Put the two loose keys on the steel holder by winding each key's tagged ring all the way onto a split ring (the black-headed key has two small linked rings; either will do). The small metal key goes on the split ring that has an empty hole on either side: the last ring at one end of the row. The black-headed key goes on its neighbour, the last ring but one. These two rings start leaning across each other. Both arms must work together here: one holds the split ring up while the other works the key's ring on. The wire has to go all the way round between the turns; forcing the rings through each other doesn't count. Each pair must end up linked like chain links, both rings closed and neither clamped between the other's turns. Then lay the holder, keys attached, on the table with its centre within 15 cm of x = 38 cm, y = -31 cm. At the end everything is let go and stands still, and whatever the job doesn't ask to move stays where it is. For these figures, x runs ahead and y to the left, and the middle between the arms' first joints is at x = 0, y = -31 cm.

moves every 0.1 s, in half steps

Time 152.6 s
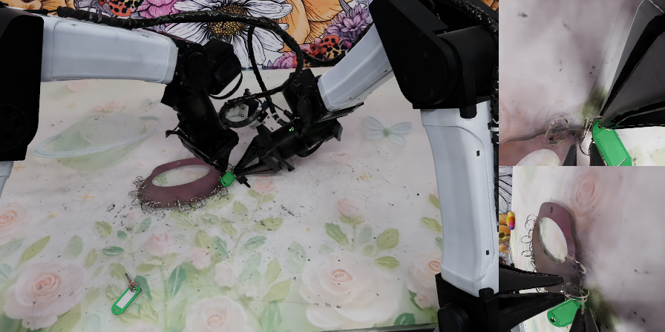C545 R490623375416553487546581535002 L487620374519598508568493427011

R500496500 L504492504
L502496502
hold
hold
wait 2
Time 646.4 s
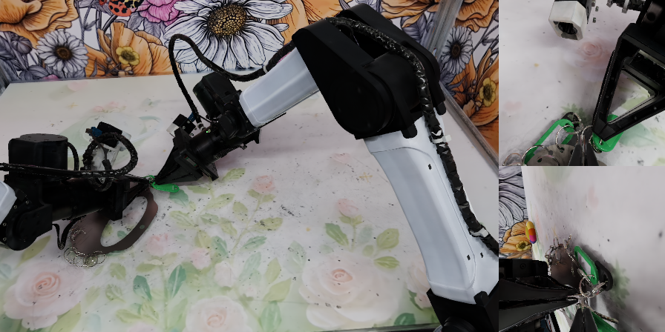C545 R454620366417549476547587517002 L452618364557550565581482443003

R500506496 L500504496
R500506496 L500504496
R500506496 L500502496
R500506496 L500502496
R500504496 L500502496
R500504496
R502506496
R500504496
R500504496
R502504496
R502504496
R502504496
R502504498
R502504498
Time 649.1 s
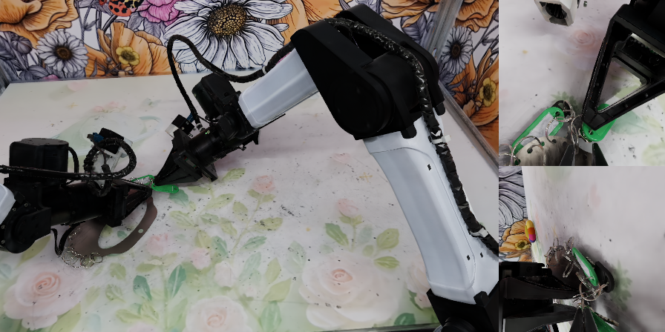C545 R454620366417549476546587518001 L453621361559552561578479442013

R504504498 L495488520508494500500
R504504498 L493486522510494503500
R504504498 L493488522508494502500
R504504498 L493488522508494502500
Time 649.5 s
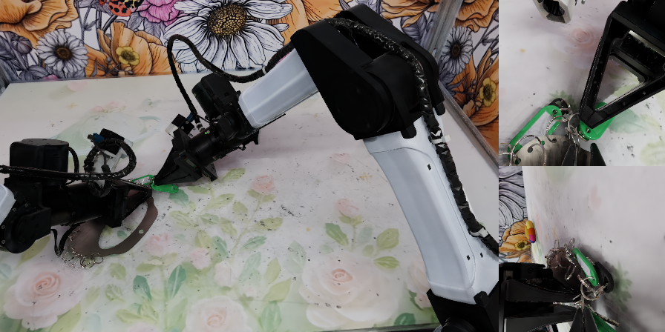C545 R454620366416549476546587519001 L453621361560552561578478442011

R504504496494500500500 L493488520508494502500
R504504496494500498500 L495488518508496500500
R504504496494500498500 L495488516508496500500
R504504496494500498500 L495488514508496500500
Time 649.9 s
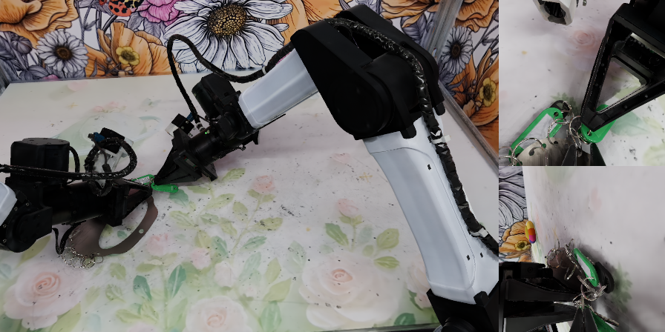C545 R454620366416549476546587519001 L453621362559552561579479442011

R504504496494500498500 L497488512506496500500
R504504496494500498500 L499488510
R504504496492500498500 L502488508
R504504496494500498500 L502490506
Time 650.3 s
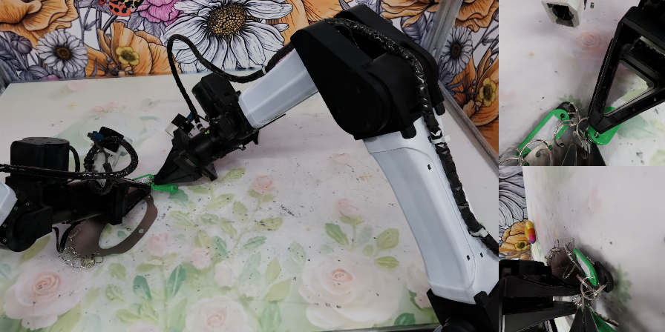C545 R454620366416549476546587519001 L452621363557552563580481443011

R504504496494500498500 L504490504
R504504496492500498500 L504490502
R504504496494500498500 L504490502
R504504496494500498500 L504490502
R504504496494500498500 L504490502
R504504496494500498500 L504490502
R504504496494500498500 L502492504
R504504496494500498500 L502492504
R504504496492500498500 L502492504
R504504496492500498500 L502494502
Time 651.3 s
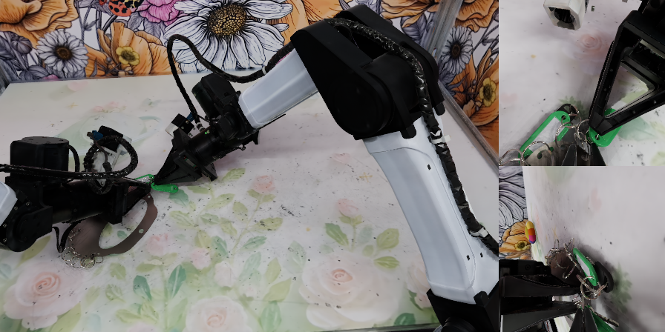C545 R454620366416549476546587519001 L452620363557552564580481444011

R504504496494500498500 L502494502
R504504496494500498500 L502496500
R504504496494500498500 L502496500
R504504496494500498500 L502496500
R504504496494500498500
R504504496492500498500
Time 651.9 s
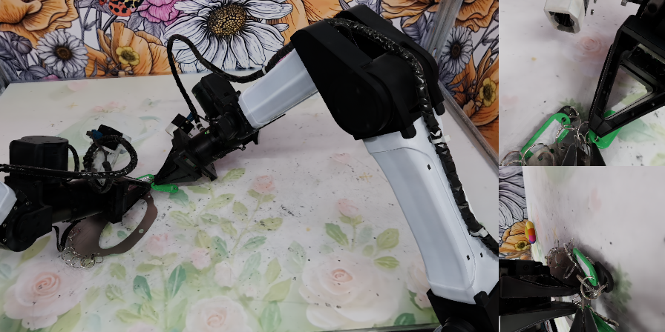C545 R454620366416549476546587519001 L452620363557551564580481444011

R504504496494500498500
R504504496494500498500
R504504496494500498500
R504504496494500498500
R506504494492500498504
R508502494490500499500
R508502494490498499500
R510502495490498499500
R510502495490498499500
R508502494490500499500
R508502494490500499500
R508502494490500499500
R510502495488500497500
R508502494490500499500
R508502494490500499500
R506502494490500499500
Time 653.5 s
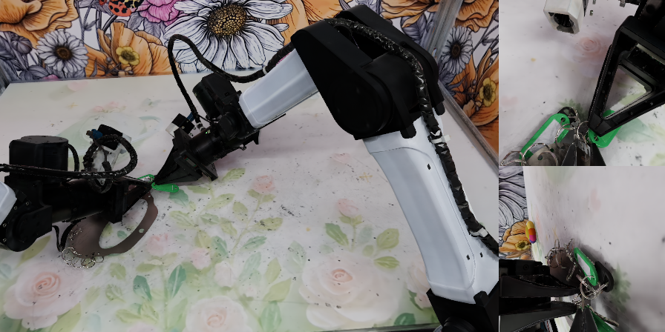C545 R454620367416549476545587519001 L452619363557551564580481443011

R506502494490500499500
R506502494490500499500
R506500494490500499500
R506502494490500497500
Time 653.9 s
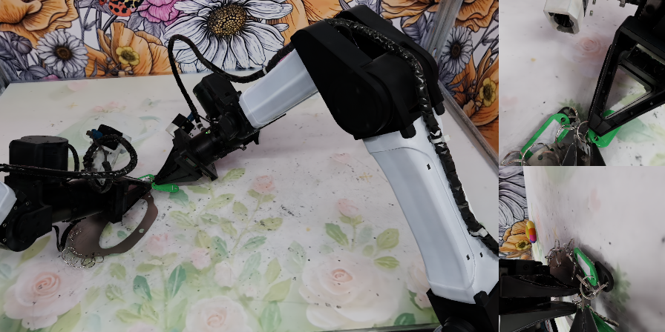C545 R454620367416549476545587519001 L452619363557551564580481443011

R506502494490500497500
R506502494490500497500
R506502494492500500500
R506502494492500500500
R506502494492500500500 L500502500489498511500
R506502492490500497500 L498500500479494521500
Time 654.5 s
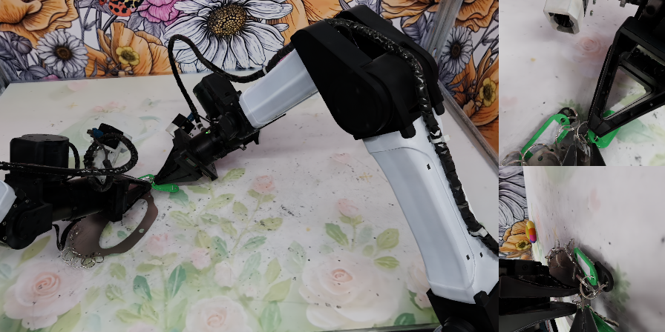C545 R454620367416549476545587519001 L453618364557552564580481444011

R506502494492500498500 L498502498470490528500
R506502494492500498500 L491520487460486536500
R504502494494500498500 L481546475450484541500
R502502492494500498500 L476554471446482543500
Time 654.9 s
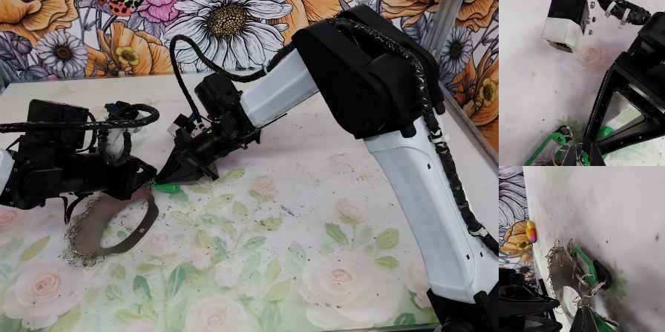C545 R454620367416549475545587518001 L456614367550562560583485447011

R502502492494500498500 L474548471447480545500
R502502494 L474542471450480543500
R502502494 L474542471450480543500
R500500492 L470548468445480545500
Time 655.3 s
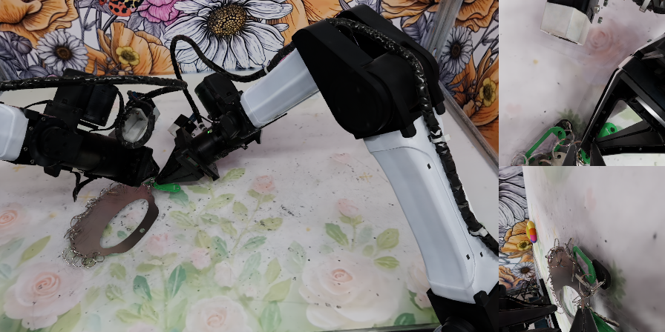C545 R454620367416549475546587517001 L457614368533581548589490455011

R500500494 L468550464445480547500
R500500494 L468546464445482547500
R500502494 L466542462447482547500
R500500494 L466540462447482547500
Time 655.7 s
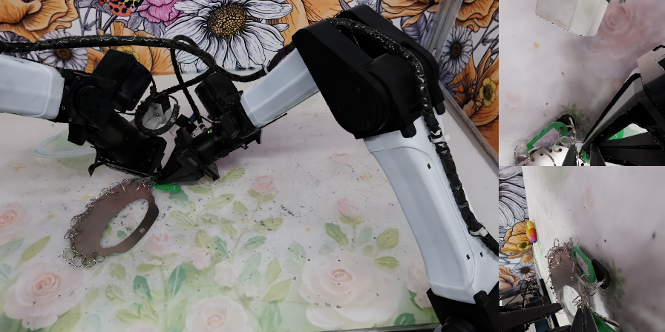C545 R455620367416549475546587517001 L457616369516593533593497462011

R500500494 L466536458460486538500
R500500494 L464534458470490528500
R500500494 L466532458479494521500
R500500494 L472528470483496517500
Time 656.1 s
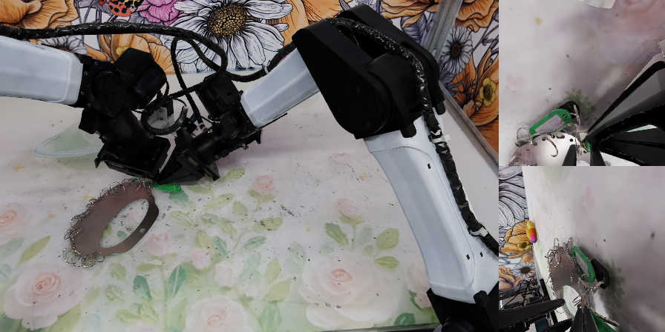C545 R455620367416549475546587516001 L456617366507597524594502466011

R500500494 L477526477487496515500
R500500494 L479524481489496513500
R500500494 L485520485491498510500
R500500494 L491512489494500506500
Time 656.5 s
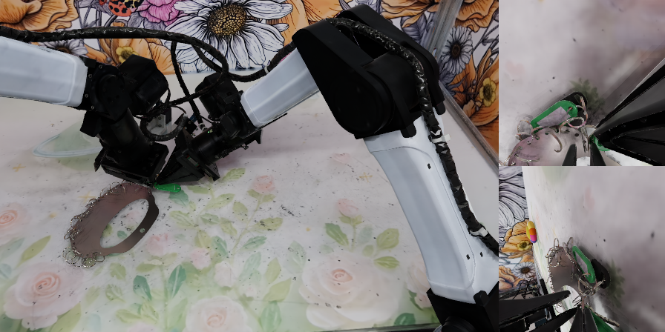C545 R455620367416549475546587516001 L454619364502598520594505467011

R500500494 L494506494
R500500494 L496504496
R500500494 L498504498
R500500494 L498504498
R500500494 L498504498
R500500494
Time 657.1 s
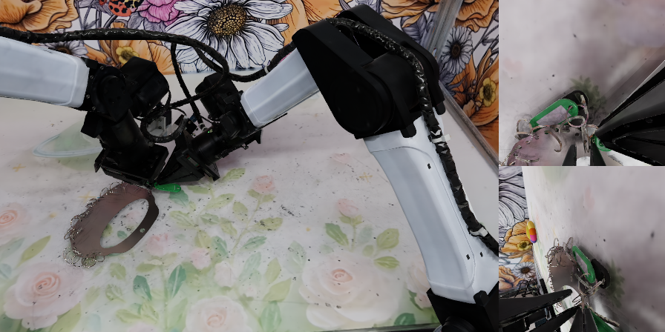C545 R455621367416549475546587516001 L453620364501598519594505467011

R500500494
R498500494
R498500494 L502500498
R500500494
R500500494 L502500498500500498495
R498500494 L502500498500500498495
R498500494 L502500500500500498495
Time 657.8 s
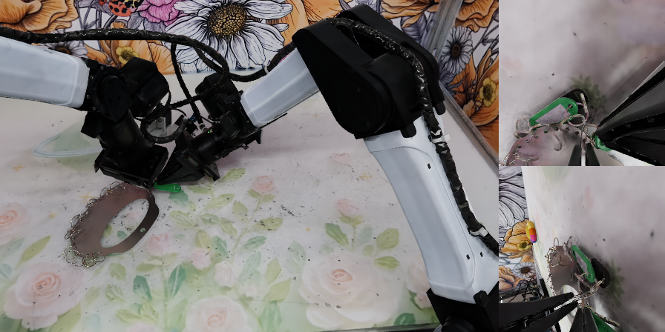C545 R455621367416549475546587516001 L453620364501598519594505467004

R500500494
R500500494
R498500494
R498500494
R498500494 L504500500500500498507
R500500494
R498500494
R500500494
R498500494
R500500494
R498500494
R498500494
R498500494
R500500494
R498500494
R498500494
R498500494
R500500494 L500500498510500497500
R500500494 L498502498523502491500
R498500494 L498502496533502488500
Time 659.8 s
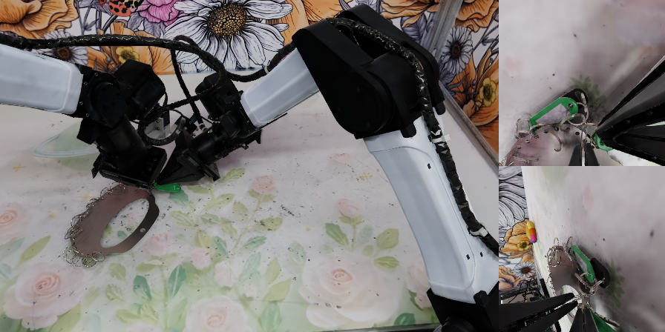C545 R455621367416549475546587516001 L453620364503597523594505467004

R498500494 L500502498537504488500
R498500496 L502502498537504488500
L502502498537504490500
L502502498537504488500
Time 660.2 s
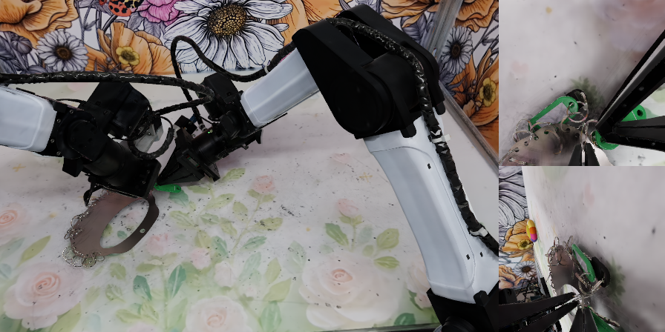C545 R455620366416548474546588515001 L453620363512589543594503467004

L502502498537504490500
L500502500524504493500
L502500500514504497500
L500500500506504500500
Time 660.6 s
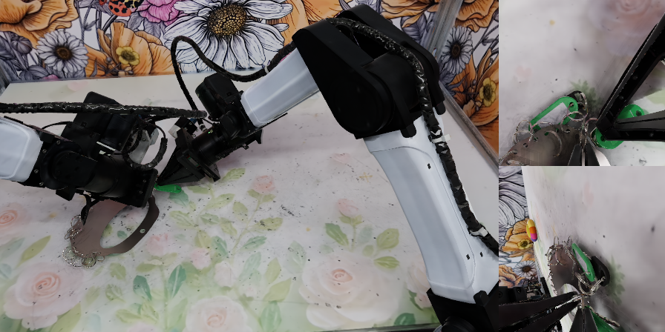C545 R455620366416548474546588515001 L453620363516583553594503467004

hold
hold
hold
hold
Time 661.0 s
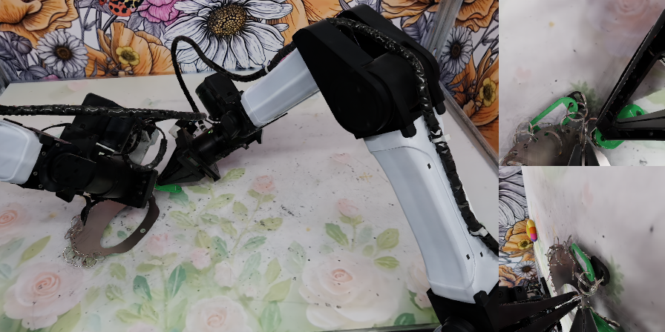C545 R455621366416548474546588515001 L453621363516583554594504466004

hold
L498502496
L500502496
L498502496
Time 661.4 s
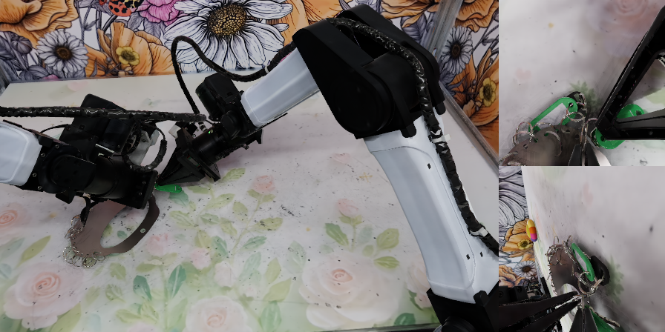C545 R455621366417548474546587515001 L453621363517582555594504465004

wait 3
L498502496508500496500
L500502494520500493500
L500502496529502490500
L502500498533502488500
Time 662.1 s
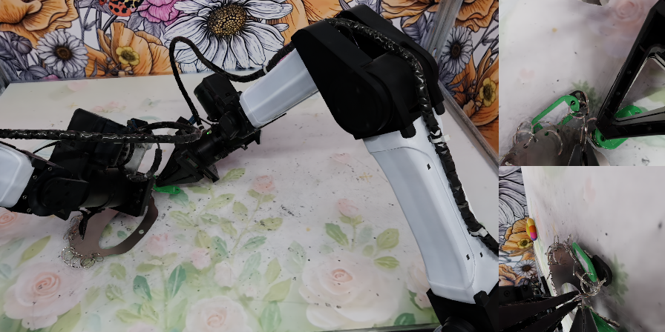C545 R454620365417548473546587515001 L453621362519575563594505466004

R502500504 L502498502535502486500
R502500506 L504498504535504486500
R504500508 L506496504537504486500
R503500510 L508498506537504486500
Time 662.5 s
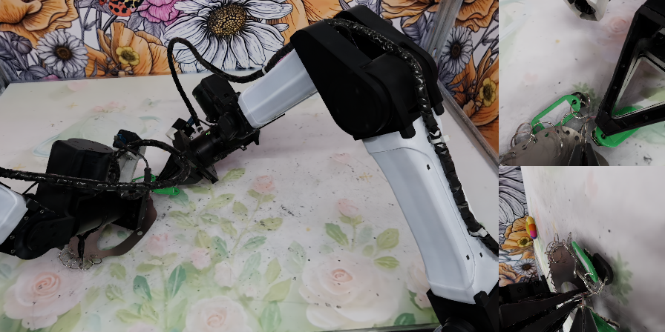C545 R454621364417548472546587515001 L452621361525561575594505465004

R503500512 L508496506527502489500
R503500512 L508492508516502493500
R503500512 L506494508506502496500
R503500512 L506496506
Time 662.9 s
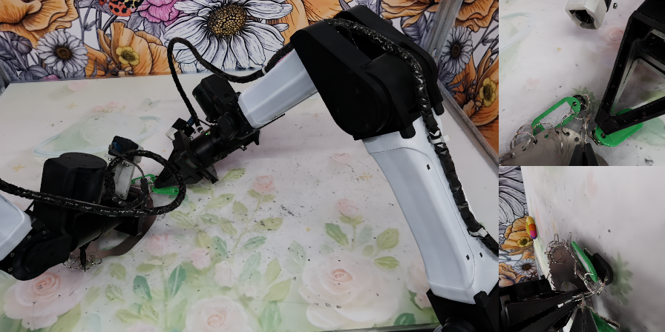C545 R454621364417548472546587515001 L452621361526555579594505466004

R503500512 L506496506
R503500510 L506496506
R503500510 L506496506
R503500510 L506496504
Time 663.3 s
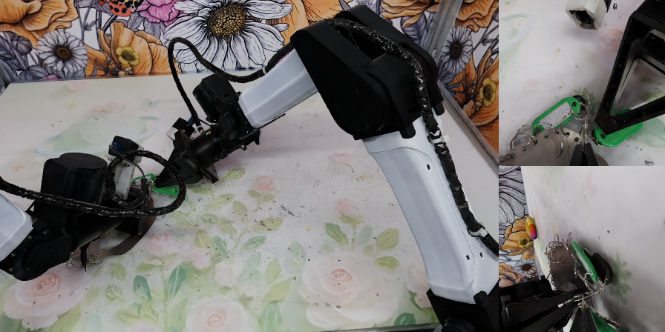C545 R454621365417548472546588515001 L452621361527554580594505465004

R503500510 L504496504
R502500508 L504496504
R502500508 L504496502
R502500508 L506496502
R502500508 L506496502
R502500508 L504496502
R504502506 L504496502
R502502506 L504496502
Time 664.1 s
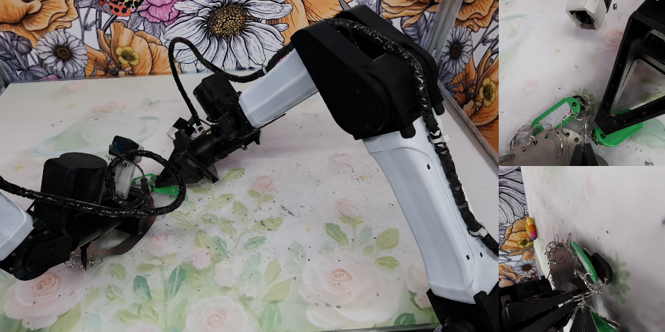C545 R454621365417548472546587515001 L453621361527554580594505465004

R502502506 L504496502
R502502506 L502496502
R502502506 L502496502
R502502506 L502496502
R502502504 L502496502
R502502504 L502496502
R502502504
R502502504
R502502504
R502502504
R502502504
R502502504 L502496500
R502504504 L502496502
R502506504504502498500 L502496502504500500500
R502508504 L502494502
R500510504504502496500 L502494502
R500510504504502494500 L502494502
R500510504504502494500 L502494502
R500510506506502494500 L502494502
R500510506506502496500 L502494502
R500510506506502496500 L502494502
